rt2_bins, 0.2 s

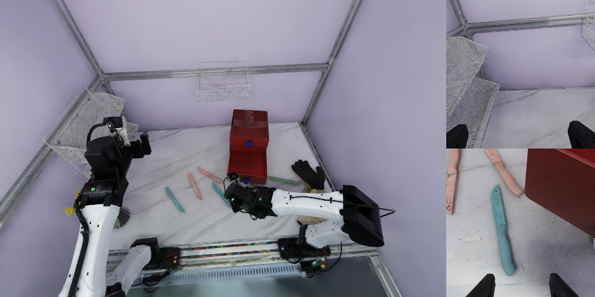R 204 -45 104, 57 23 -79, 38 -92 1, 49. L 325 321 395, 97 8 -21, 7 -100 -7, 90. Camera -126 19 847, 63 -3 -78, -7 -100 -2

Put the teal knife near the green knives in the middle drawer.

0 126 132 119 124 135 137 127 128 128 128 128 128 128 0
